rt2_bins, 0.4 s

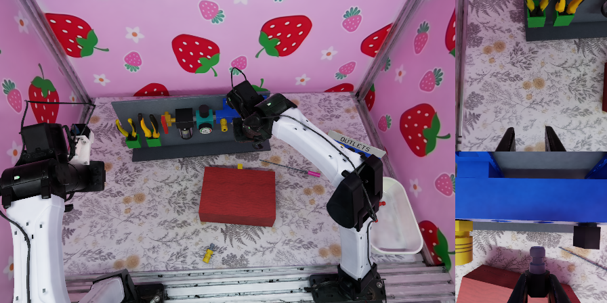R 420 -51 191, 48 5 -88, 8 -100 -1, 21. L 252 344 263, 49 0 -87, -1 -100 -1, 26. Camera -90 42 874, 55 -4 -84, -5 -100 1

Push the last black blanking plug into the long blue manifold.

0 128 128 128 127 128 128 255 128 128 128 128 128 128 181
